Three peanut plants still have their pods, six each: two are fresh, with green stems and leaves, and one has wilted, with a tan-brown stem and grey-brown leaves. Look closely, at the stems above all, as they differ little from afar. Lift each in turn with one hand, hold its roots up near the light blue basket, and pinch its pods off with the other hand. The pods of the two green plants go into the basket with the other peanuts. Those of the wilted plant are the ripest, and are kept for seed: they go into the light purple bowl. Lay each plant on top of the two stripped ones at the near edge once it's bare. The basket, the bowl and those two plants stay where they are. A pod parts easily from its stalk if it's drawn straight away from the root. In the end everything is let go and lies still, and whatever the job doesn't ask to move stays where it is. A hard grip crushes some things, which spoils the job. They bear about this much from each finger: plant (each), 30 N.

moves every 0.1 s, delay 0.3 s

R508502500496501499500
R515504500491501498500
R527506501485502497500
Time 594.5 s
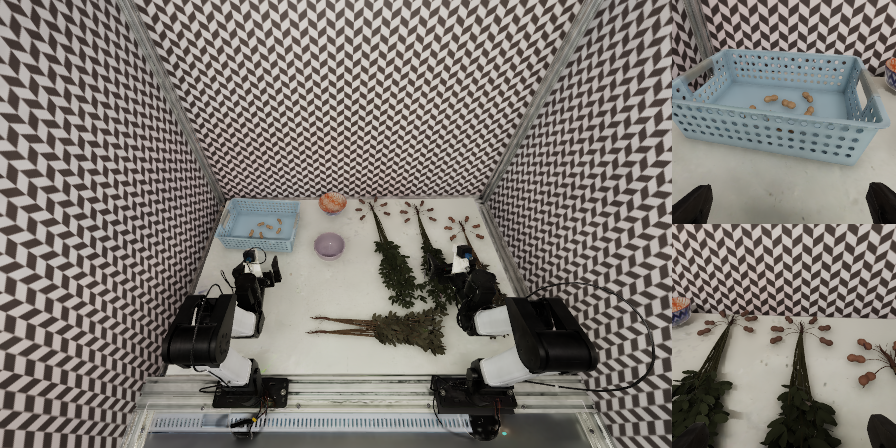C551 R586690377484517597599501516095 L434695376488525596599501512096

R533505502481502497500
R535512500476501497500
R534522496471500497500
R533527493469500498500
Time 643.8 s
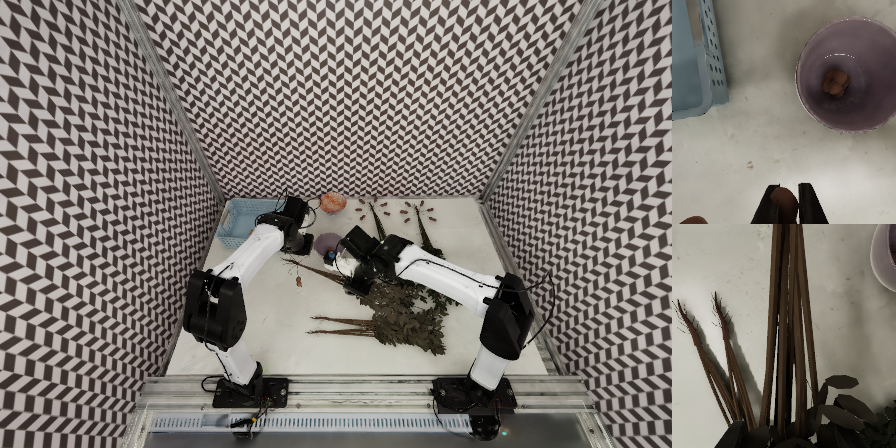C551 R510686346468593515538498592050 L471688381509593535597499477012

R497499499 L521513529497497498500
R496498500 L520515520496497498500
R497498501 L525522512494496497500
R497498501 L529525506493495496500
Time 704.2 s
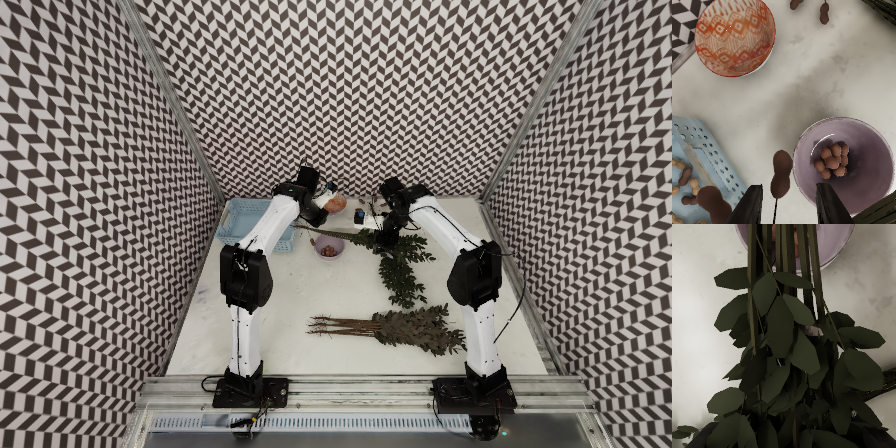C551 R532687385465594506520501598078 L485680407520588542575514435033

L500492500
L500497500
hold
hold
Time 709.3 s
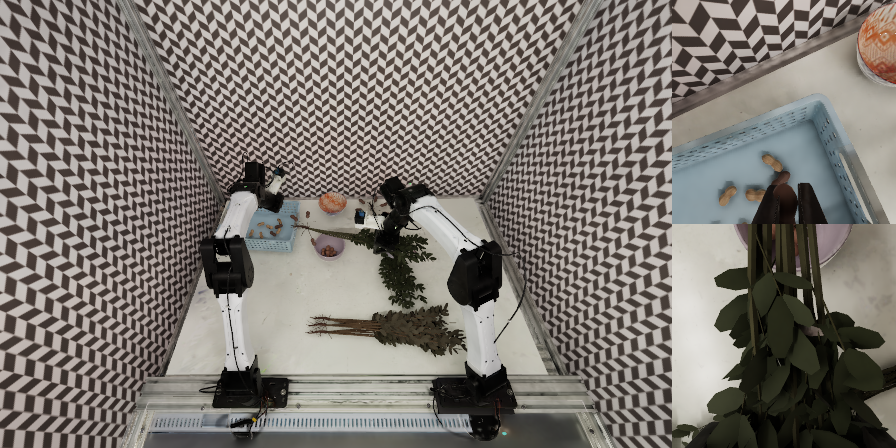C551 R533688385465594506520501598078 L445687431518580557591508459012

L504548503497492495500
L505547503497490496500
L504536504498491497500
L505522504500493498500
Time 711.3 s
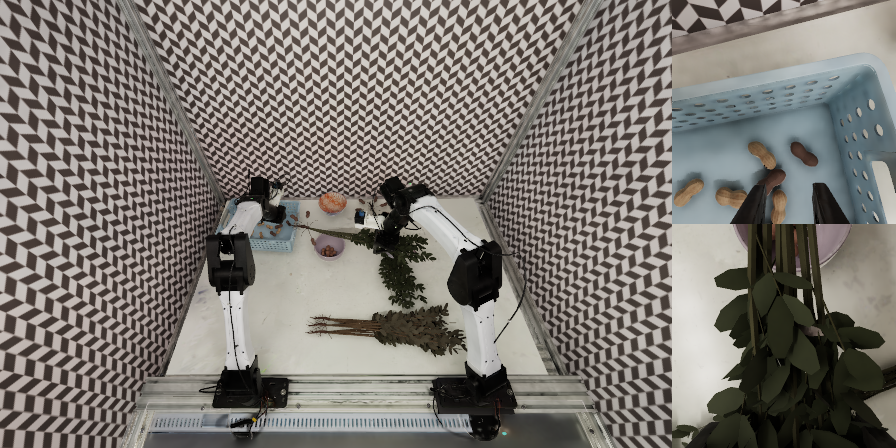C551 R532687385465594506520501598078 L443701430515583553597500474031

L534435473501490500500
L536448470501490500500
L528462470500490500500
L524474471499488501500
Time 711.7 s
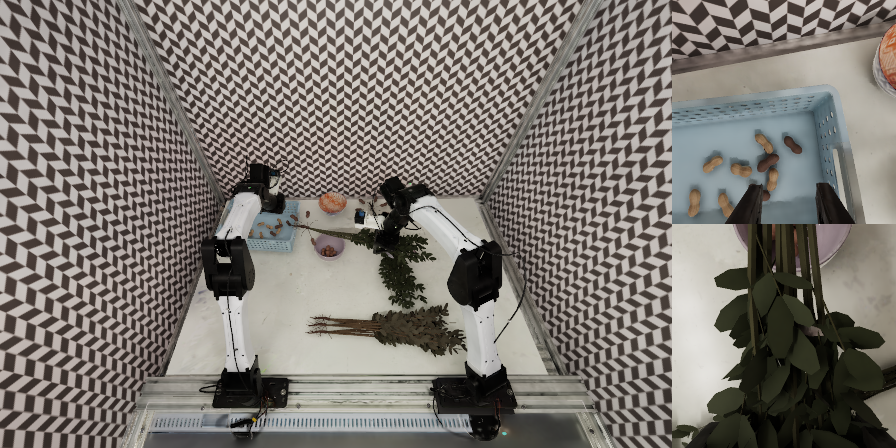C551 R532687385465594506520501598078 L448684427510582556598500482033

L522484471498488501500
L521489472498489501500
L515489477499491501500
L508489481501492501500
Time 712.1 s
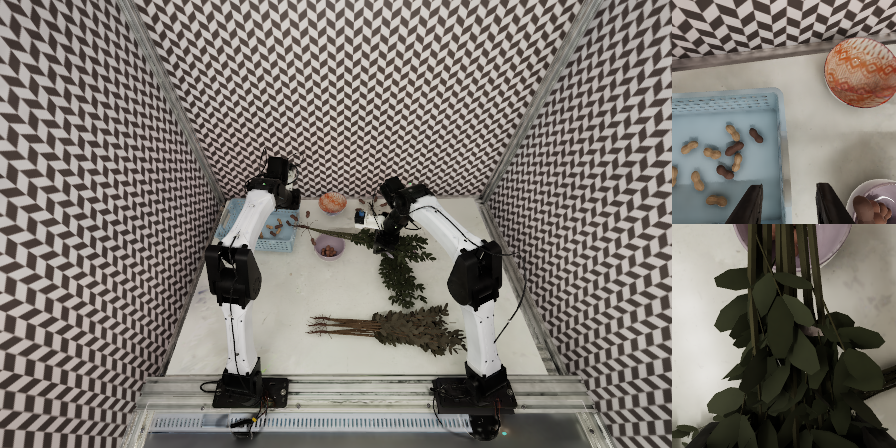C551 R532687385465594506520501598078 L461674420507582557599500488033

L502489484502492501500
L501490486502493501500
L502487490503494500500
L502485493504495500500
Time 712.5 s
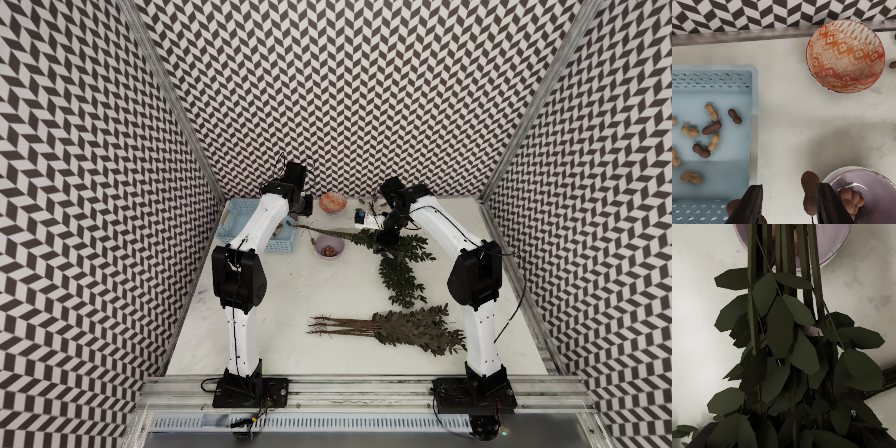C551 R532687385465594506520501598078 L469677414503584554600500494033

L501485493504496500500
L501484493504496500500
L501484493504497500500
L502484493505497500500
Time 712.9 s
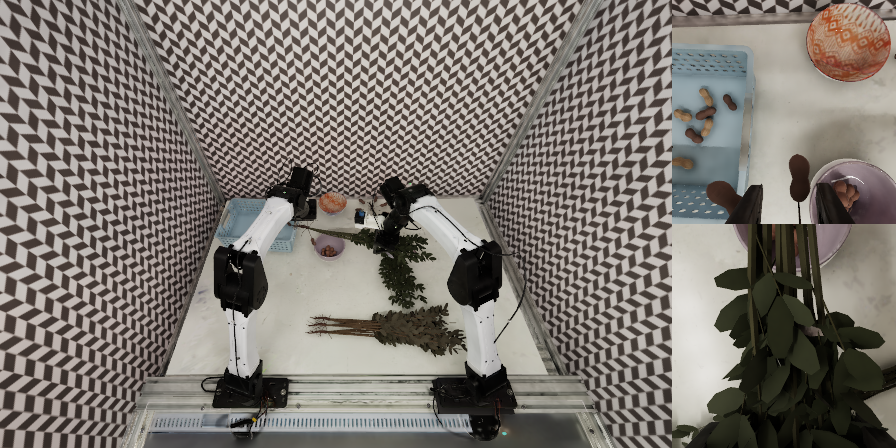C551 R532687385465594506520501598078 L471679411500585552600501498033

L499484495504497500500
L497482497504498500500
L495481499505498500500
L495481499505498501500
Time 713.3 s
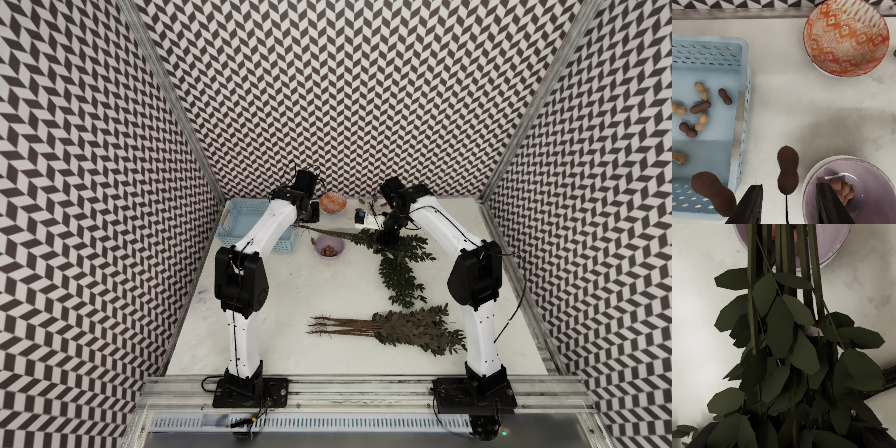C551 R532687385465594506520501598077 L473680409499585552600501500033

L495481498504499501500
L495481498504499501500
L496483498503499500500
L497488498
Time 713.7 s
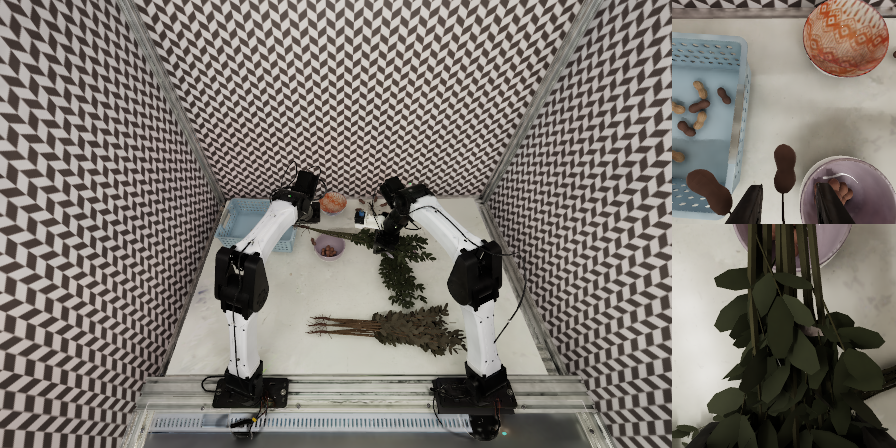C551 R532687385465594506520501598077 L474680409499585553600501501033

L498495498
hold
hold
hold
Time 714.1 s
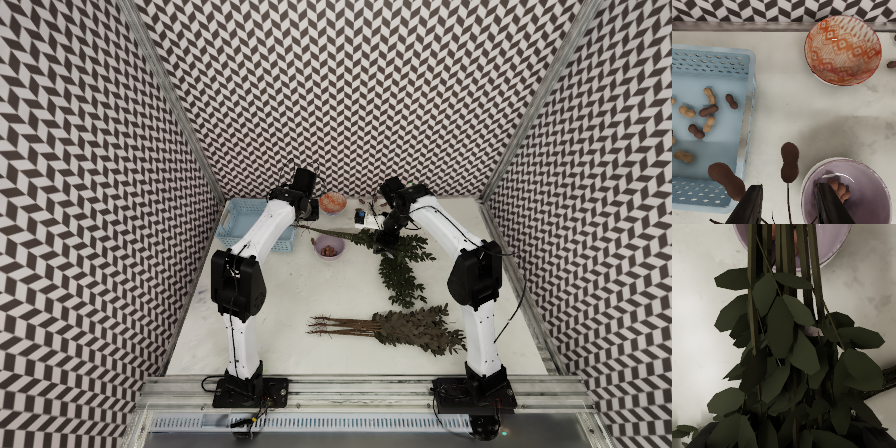C551 R532687385465594506520501598077 L473676409498583556600501502033

hold
hold
L500500502
hold
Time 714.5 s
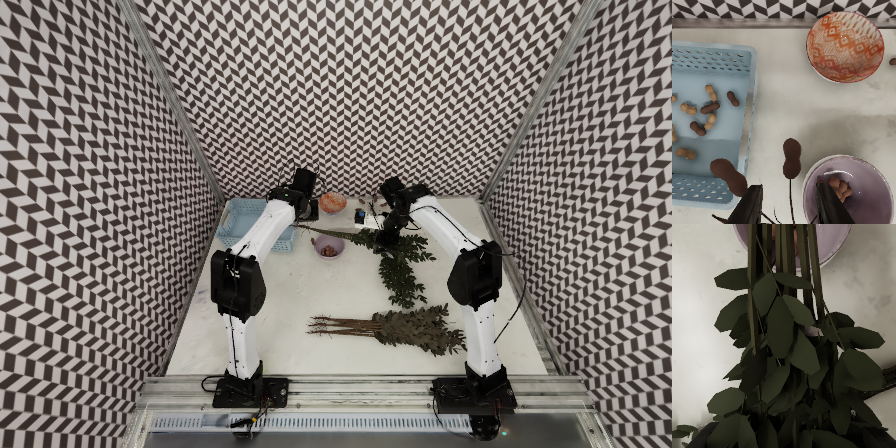C551 R532687385465594506520501598077 L472676408498583555600501502033

hold
hold
hold
L501511509
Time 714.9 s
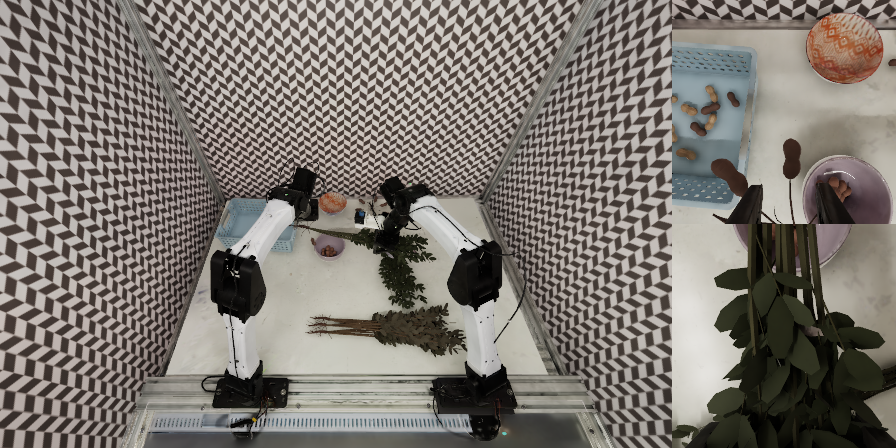C551 R532687385465594506520501598077 L472675408498583555600501502033

L502521516
L503528520
L503534521
L501528515499501500495
L500517510500501500495
L501510506
L501510504
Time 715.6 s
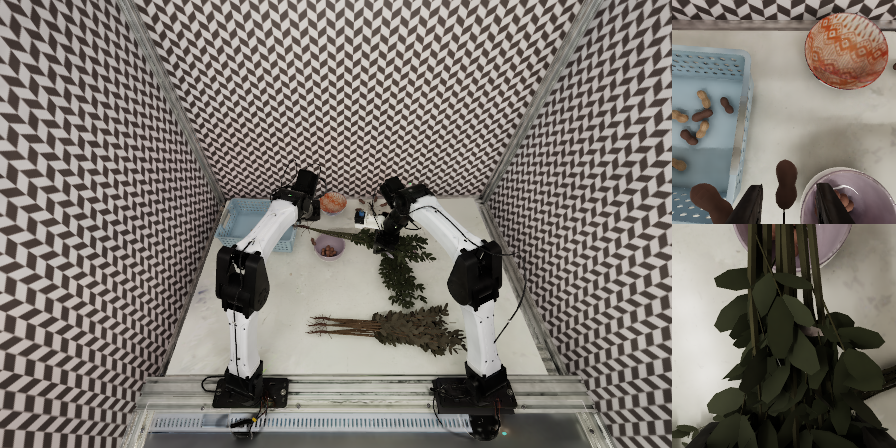C551 R532687385465594506520501598077 L473681412498583555600501502033

L501511503
L501512502
L501512501498501501495
L500512500498501501495
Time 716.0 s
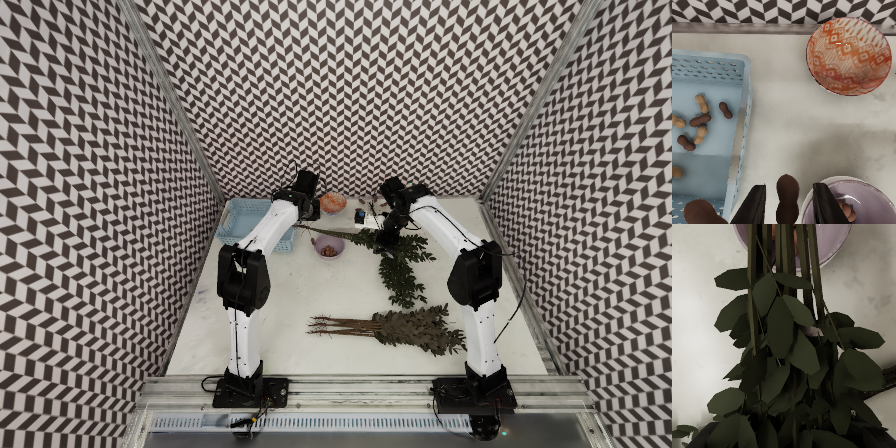C551 R532687385465594506520501598077 L473681414498582557600501503029

L500511499497501501492
L500508499498501500492
L500503499499500500492
L500500499500500500492
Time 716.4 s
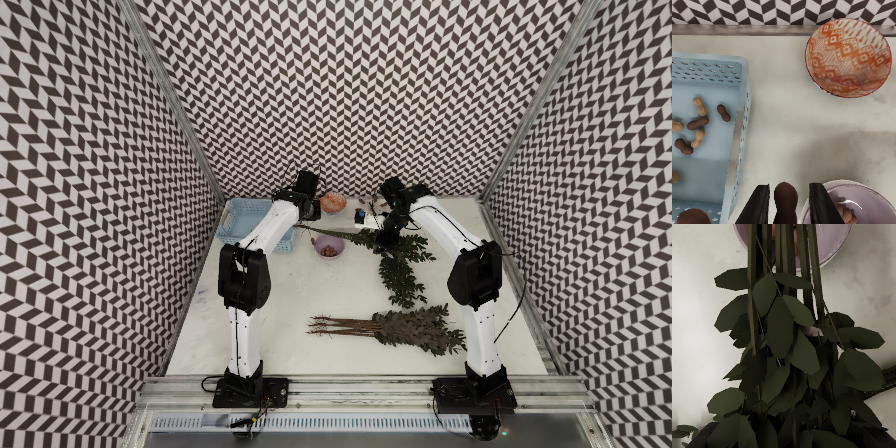C551 R532687385465594506520501598077 L474683415498582557600501502024

L500499499500500500493
L500499499500500500495
hold
hold
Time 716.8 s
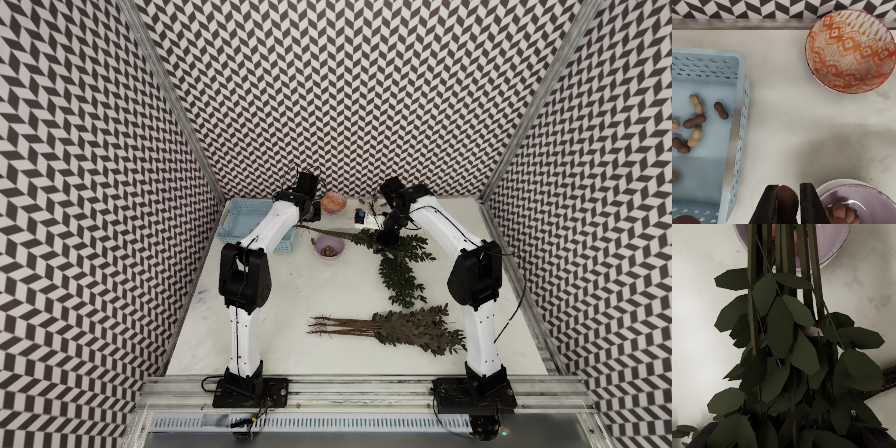C551 R532687385465594506520501598077 L474684414498583556600501501013

hold
L499499504
L499498509
L500498515
L499497521
L498497523
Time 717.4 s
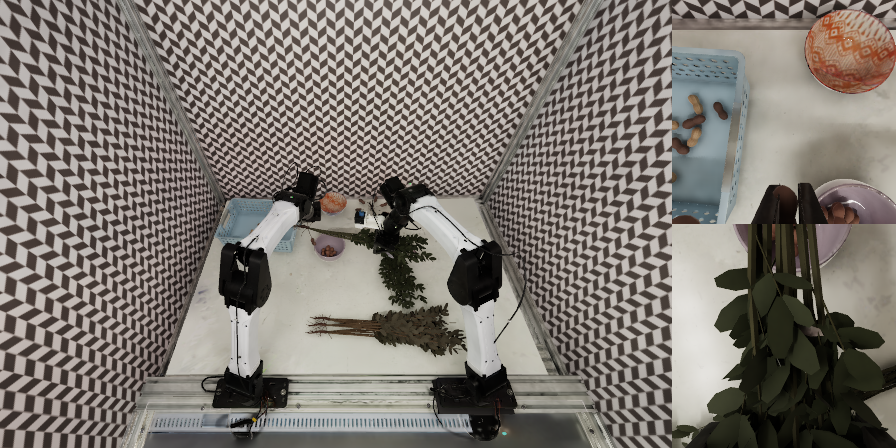C551 R532687385465594506521501598077 L474684415499583556600501501012

R500500498 L497496524
R499501495 L483489524503499499500
R499501496 L472483521503500498500
R498501498 L468479516504500497500
